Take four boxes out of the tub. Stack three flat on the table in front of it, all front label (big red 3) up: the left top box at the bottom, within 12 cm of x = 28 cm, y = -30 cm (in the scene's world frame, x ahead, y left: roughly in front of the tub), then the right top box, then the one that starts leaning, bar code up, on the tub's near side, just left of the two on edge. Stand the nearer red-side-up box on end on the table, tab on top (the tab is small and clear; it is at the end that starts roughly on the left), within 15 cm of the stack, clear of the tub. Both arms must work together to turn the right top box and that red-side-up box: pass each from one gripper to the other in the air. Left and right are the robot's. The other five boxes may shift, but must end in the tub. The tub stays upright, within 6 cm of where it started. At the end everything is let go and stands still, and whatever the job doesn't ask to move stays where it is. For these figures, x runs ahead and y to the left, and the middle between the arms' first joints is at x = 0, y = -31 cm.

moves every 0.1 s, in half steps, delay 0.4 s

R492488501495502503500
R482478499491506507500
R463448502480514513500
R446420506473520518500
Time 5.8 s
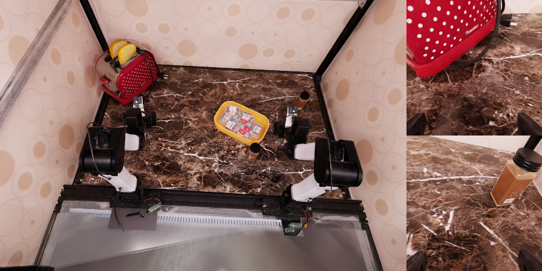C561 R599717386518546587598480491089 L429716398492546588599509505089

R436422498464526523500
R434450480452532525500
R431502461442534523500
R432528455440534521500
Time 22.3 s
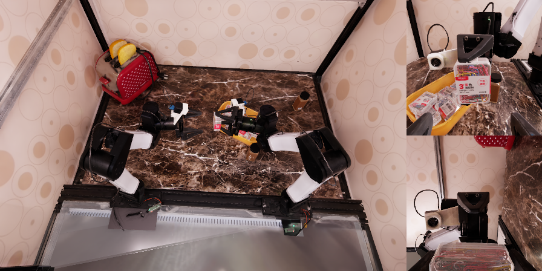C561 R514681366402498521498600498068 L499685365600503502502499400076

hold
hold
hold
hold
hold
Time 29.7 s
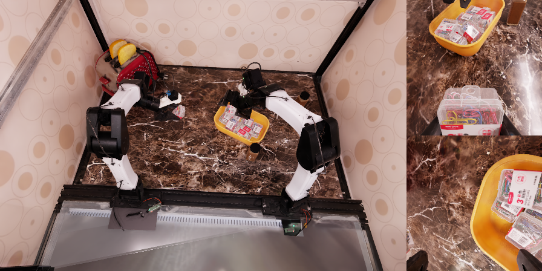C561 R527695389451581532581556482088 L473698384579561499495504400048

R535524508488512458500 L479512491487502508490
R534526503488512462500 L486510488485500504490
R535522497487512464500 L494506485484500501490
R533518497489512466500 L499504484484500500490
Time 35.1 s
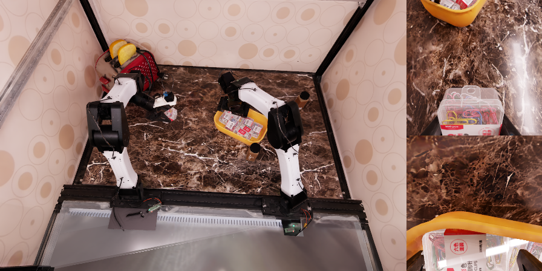C561 R535719400507596526595502468080 L464703384569572492492497400048

R500500498500500500487
R500486498
R502472498
R500436498
R500402498
R485374490
R473370476
R459400449
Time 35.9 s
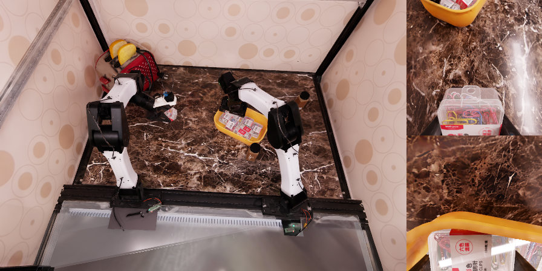C561 R535718399507597525595502468068 L464703384569572492492497400048

R446426431
R447450423497502495490
R447454427
R447454437506508499490
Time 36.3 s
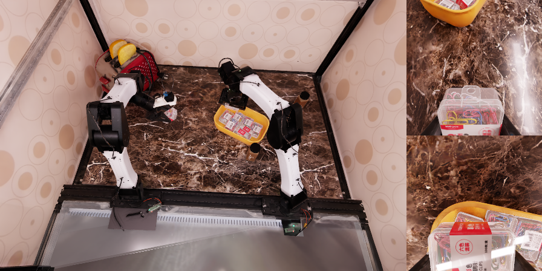C561 R532703400505596527595504469068 L464703384569572492492497400048

R446454441510508502490
R464454458510510502490
R464456458510510502490
R463458454510510502490
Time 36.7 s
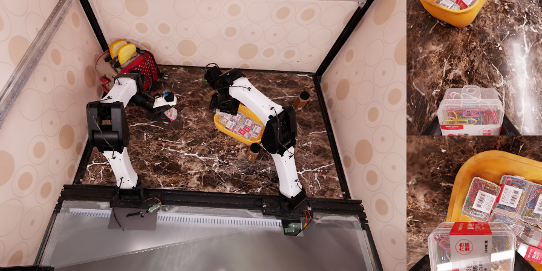C561 R521701388506597522596500472068 L464703384569572492492497400048

R452458444510508502490
R458458455510506502490
R458466455510506502490
R460474459510508502490
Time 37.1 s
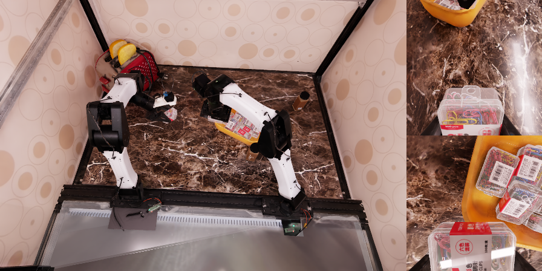C561 R512701380506598521596500471068 L464703384569572492492497400048

R453484454510510502490
R463484464508508499490
R465504466508508499490
R466522470506508499490
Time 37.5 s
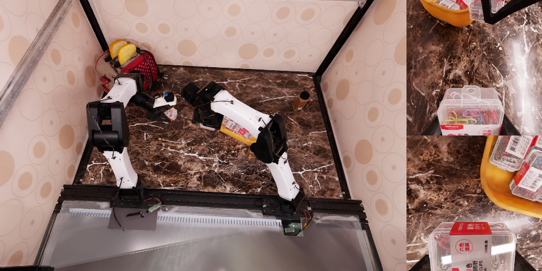C561 R503701370506597522596501472068 L464703384569572492492497400048

R461538468507508497490
R466532472507506497490
R467542477506506499490
R473546482508506499490
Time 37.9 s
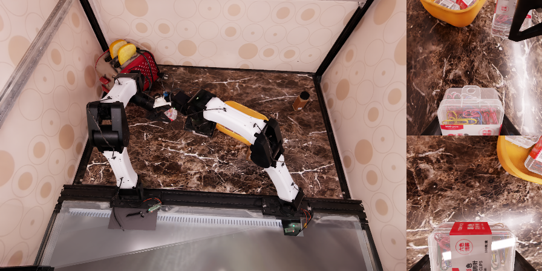C561 R497701364505597523596502471068 L464703384569572492492497400048

R472548484508506499490
R475550490508506499490
R482544497508504501490
R491536505508506501490
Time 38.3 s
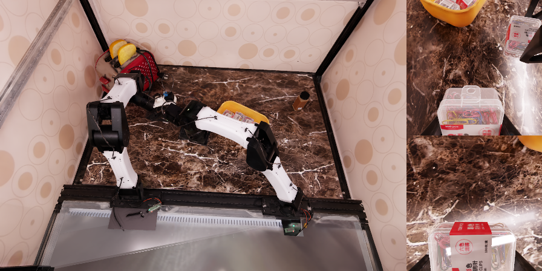C561 R491709358506597522596501471068 L464703384569572492492497400048

R493528509510504502490
R490512511510504502490
R493510509508504501490
R495508509508504499490
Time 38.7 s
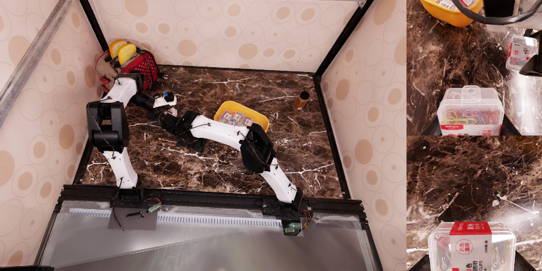C561 R489718354507597522596500471068 L464703384569572492492497400048

R499512506506502499490
R501514506507502497490
R501512504507502497490
R499508506507502497490
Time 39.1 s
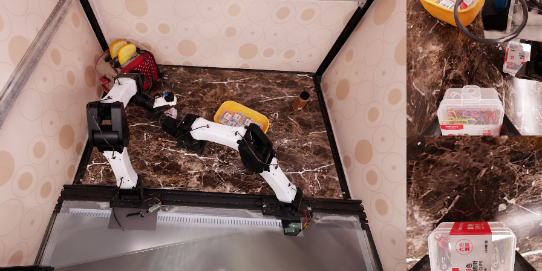C561 R488722355505597522595502470068 L464703384569572492492497400048

R499508506507502497490
R501504506507502497490
R501504504507502497490
R501504504505502497490
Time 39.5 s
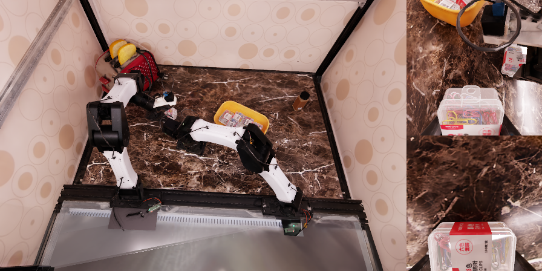C561 R488725355505597523595502470068 L464703384569572492492497400048

R502504502
R502504502
R502504502
R502504502
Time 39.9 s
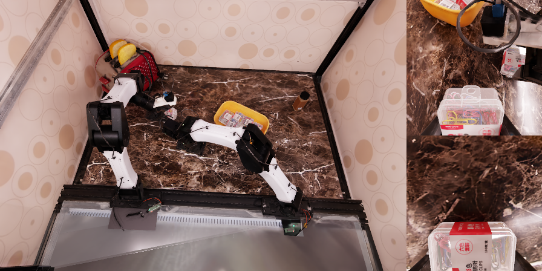C561 R487725355505597524595502470068 L464703384569572492492497400048

R502504502
hold
hold
hold
hold
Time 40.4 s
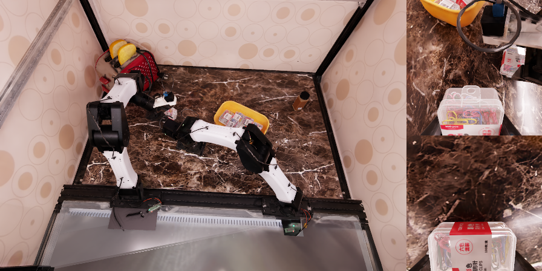C561 R487725355506597525595502469068 L464703384569572492492497400048

hold
R502502500500500500519
R500502500500500500519
R500500500500500500515
R500490500
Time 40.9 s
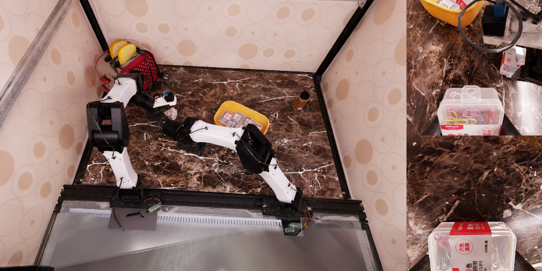C561 R487725355506596526595502469068 L464703384569572492492497400048

R500490500
R500490500
R500478500
R500464500
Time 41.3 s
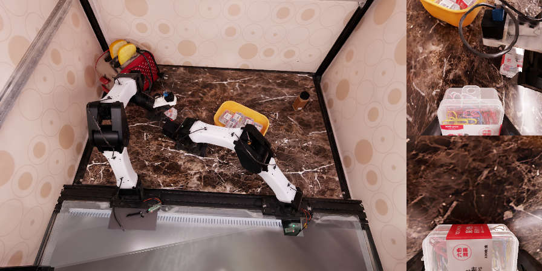C561 R488727355507597525595501469086 L464703384569572492492497400048

R505436505
R511408508502502502500
R509408509
R525404518504506503473
R545402525504508503473
R552400532504510503485
R563406540506510503500 L503500496501502504490
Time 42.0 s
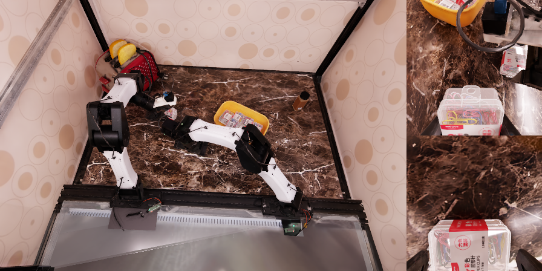C561 R488723355508597525595500469086 L464703384569572492492497400048

R568416543505510505500 L505502491503504509490
R572426544506510503500 L508502487502504510490
R580444543506508501500 L515504480505506519490
R582458543504506499500 L521504471506508525490
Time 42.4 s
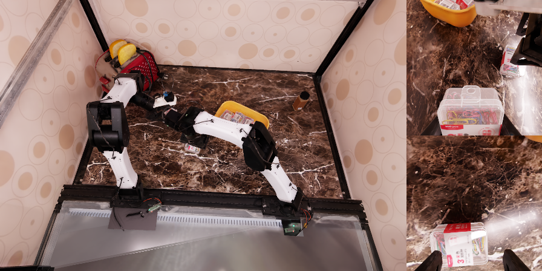C561 R493715359510597524593499464060 L464703384569572492492497400048

R582466543504506499500 L524506463507508531490
R551466534508502503500 L512508474504504525490
R549466536510502504500 L510512475504502527490
R554464541509502505500 L510516473505504531490
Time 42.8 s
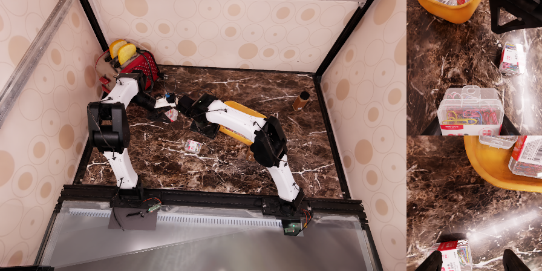C561 R504708367511596524590500456059 L465703383565576491489498401048

R565464549509504505500 L513518466507506535490
R550464540509502505500 L512510474506504527490
R550470542510502504500 L508510477508502530490
R552476541510502504500 L508514475507502531490
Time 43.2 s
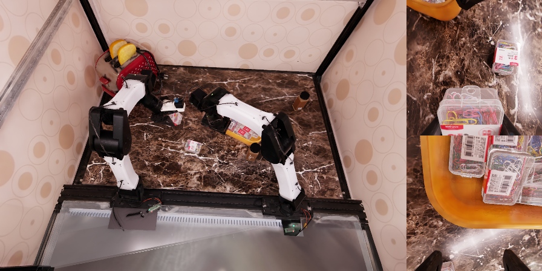C561 R515708373515596522587498451059 L469703379554583491485499401048

R558482543510502504500 L511516469509504536490
R556480541510504504500 L518516462510508542490
R544476539512502504500 L516518464511506544490
R526472528512498504500 L507516471510502538490
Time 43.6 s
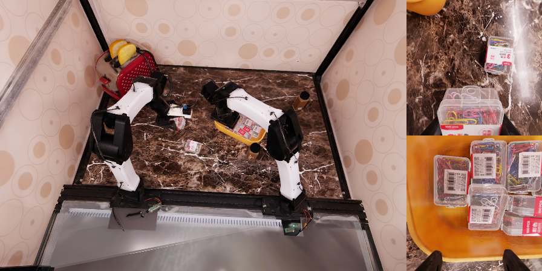C561 R525708379516596522584498446059 L472704374542590490480499402048

R508468515509494505500 L498518475509500536490
R502466510509494505500 L491518478507498531490
R501466508509496505500 L491518480508500530490
R499466506509496505500 L495518479506500527490
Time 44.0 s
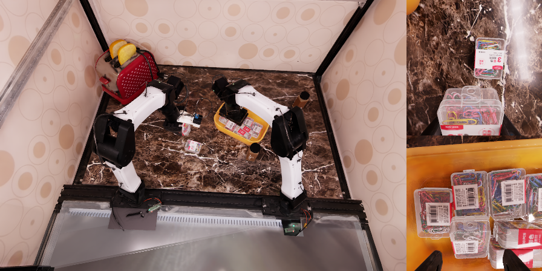C561 R534710385518596521581498442059 L478706369525597491472499404048

R499466504510496504500 L493518481504500525490
R499468504508496503500 L490516486503498521490
R499472506508498503500 L490518488501498520490
R501482504 L492522487501500520490
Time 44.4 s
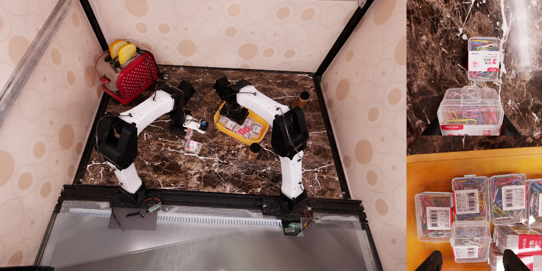C561 R535710386517596522582498443059 L479707366512599495470499405048

R499492504 L494524485501500520490
L494522489501500518490
L489518492500498514490
L489516494498498512490
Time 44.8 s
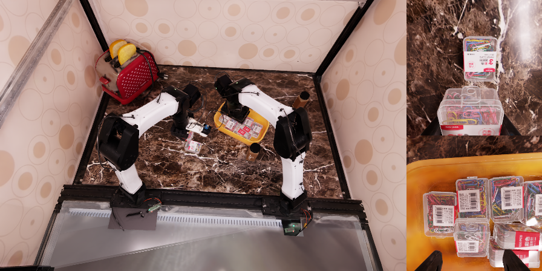C561 R535707386515596525583502444059 L480707364505600497469499405048

L489516494498498510490
L491516495498498510490
L491516495499498508490
L491514495497500508490
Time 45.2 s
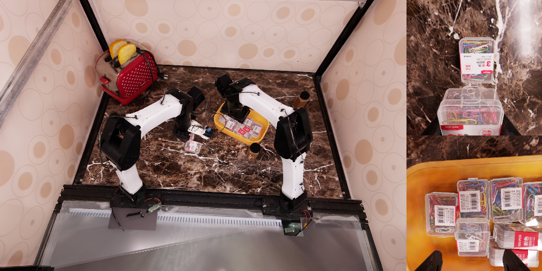C561 R535706386515595526583502444059 L481708363501600499468499405048

L493510495
L496506497
hold
hold
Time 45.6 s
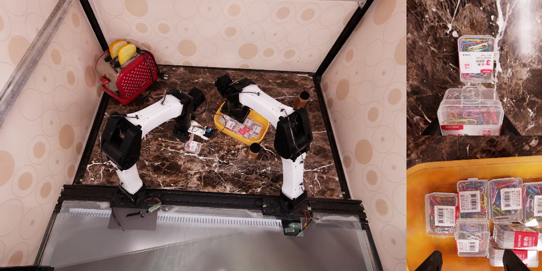C561 R535706386515595526583502444059 L480709363498600498469498405048

hold
hold
hold
hold
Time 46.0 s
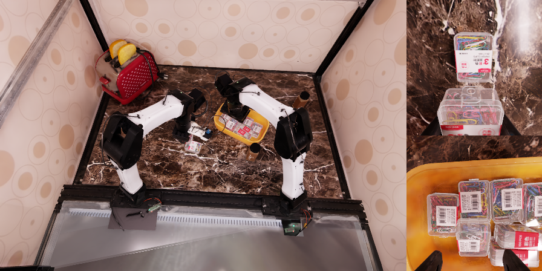C561 R535705387515595526583502444059 L479710363496600497469496405048

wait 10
R502512502 L509506497
R503522507 L519512495
R503536509 L534524489
R500548510 L544532491
R503552507 L543532495503496496490
R500552502 L536530502503494494490
R498546500 L529526507505492495490
R498542500 L527524508503494494490
R498536500 L523518508503494494490
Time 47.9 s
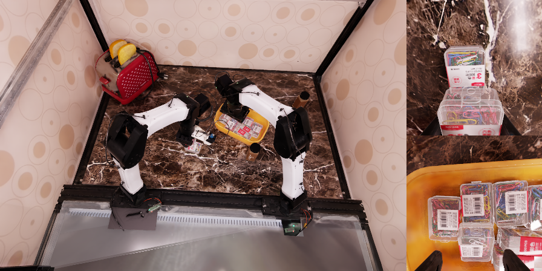C561 R535708388515595527582503443059 L483714359495600496466494406048

R498534498 L517516509503496494490
R499534496 L513516508503496494490
R499536494 L513518508503496494490
R499536494 L511518508503496496490
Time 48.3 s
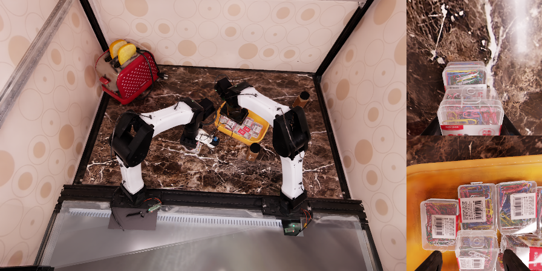C561 R535713388515595527582503443059 L486718359495600496468494406048

R499538494 L513516508
R499542492494500497500 L513514508503498494490
R499542492494498497500 L511510508503498494490
R499542492494498499500 L509508507
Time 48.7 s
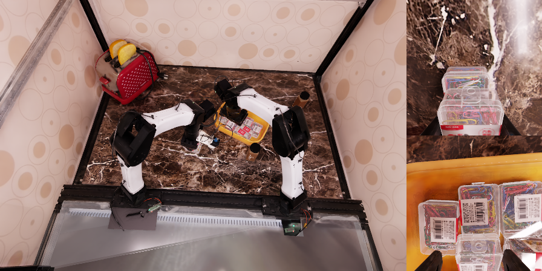C561 R534714389515595527582504443059 L487720359495600496468494405048

R497540491494498499500 L511504508
R498540490492498499500 L511504508
R498540490492498499500 L511504508
R498540490492498499500 L511504508
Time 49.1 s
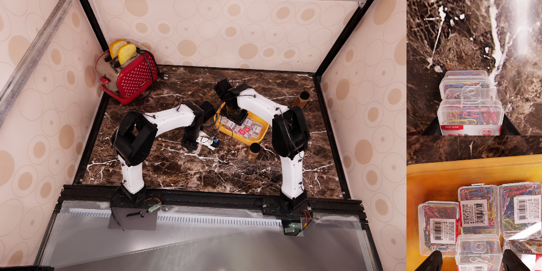C561 R535714389515595528582503443059 L487722359495600496469494405048

R498540490492498499500 L509504507
R496540487492498499500 L507502505
R496540487492498501500 L504502503
R496540487492498501500
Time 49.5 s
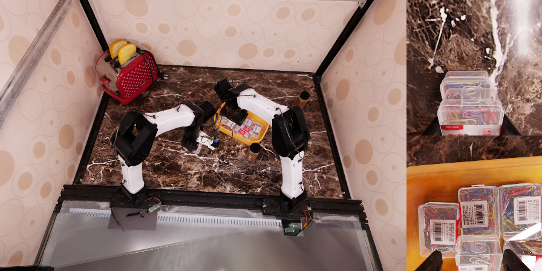C561 R535714389516595528582503443059 L487722359496600496469495405048

R496540487490498500500
R496540487490498500500
R498532488490498500500
R500524488490498500500
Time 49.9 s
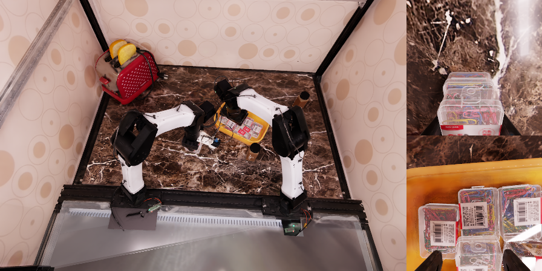C561 R535714389516594529582503443059 L488722359497600497469496405048

R504514488490498500500
R505504491492498501500
R502508488492498501500
R500514486492498501500
R498520486492498501500
R499524484492498501500
R499530484492498501500
R499532484492498501500
R499534482492498501500
R499538480492498501500
R499538480492500501500
R499538482490500502500
R494536485490498502500
R494536485489498504500
R494536485491498505500
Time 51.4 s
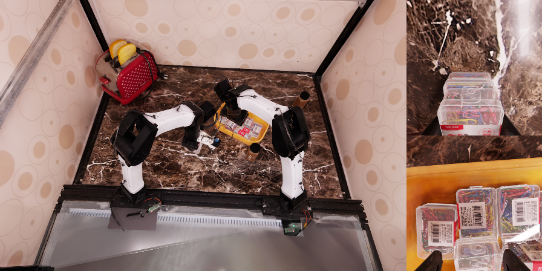C561 R536715389517594529582503443059 L488722359497600497469496405049

R494536485491500505500
R494536485491500505500
R494536485489500504500
R494536485489498504500
R494528487489498504500
R496518487491498505500
R496500489491498503500
R497482491491498505500
R495476493491498505500
R497470495493498503500
R499478494
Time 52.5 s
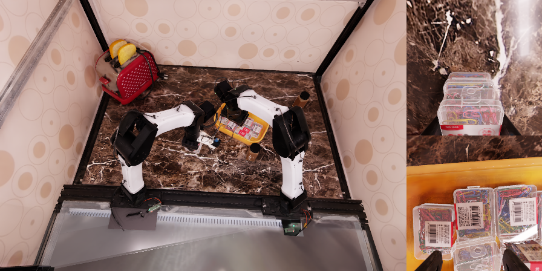C561 R536715389518594529582502443059 L488722359497600497469496405049

R501488492
R502494490
R499494494
R499494494
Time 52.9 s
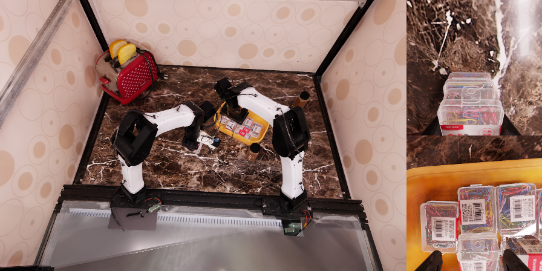C561 R535712389516595528582503443059 L488722359497600497469496405049

R499494496
R498494498
R498494500
R498496500
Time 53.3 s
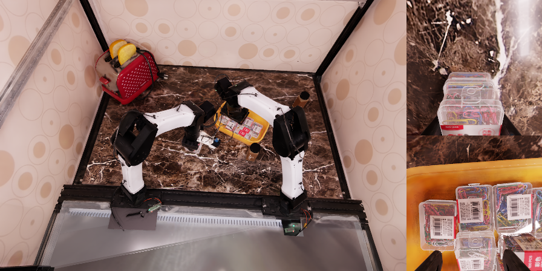C561 R535712388517595527582501443059 L488722359497600497469496405049

hold
hold
hold
hold
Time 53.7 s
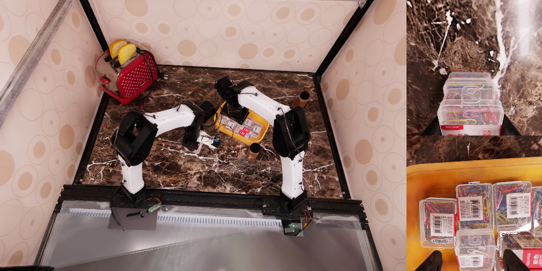C561 R535711388516595525583501444059 L488722359497600497469496405049

R500500500
R502502500
R502508498
R502516498
R501526496
R501534496
R500530498
R498526502
R498526502
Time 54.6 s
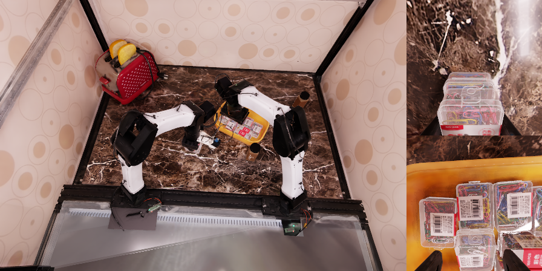C561 R535712388516596525583501444059 L488722359497600497469496405049

R498528498
R499530496
R499528496
R496526497
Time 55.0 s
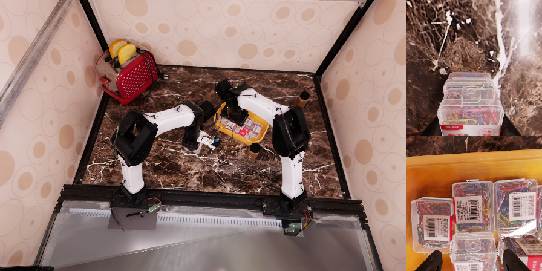C561 R535715387516595525583501444059 L488722359497600497469496405049

R496524497
R499522496
R499520494
R499518494
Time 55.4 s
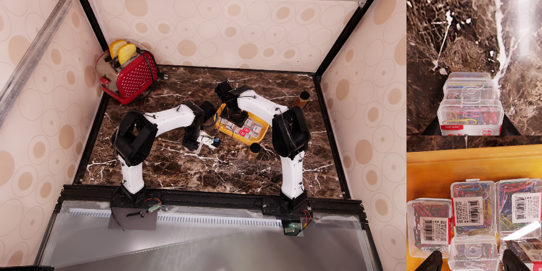C561 R535717387515595526583502444059 L488722359497600497469496405049

R499516494
R499516494
R499514496
R498510498
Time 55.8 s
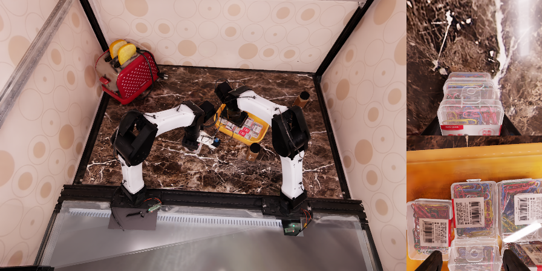C561 R535717388515595526583502444059 L488722359497600497469496405049

R498504498
hold
hold
hold
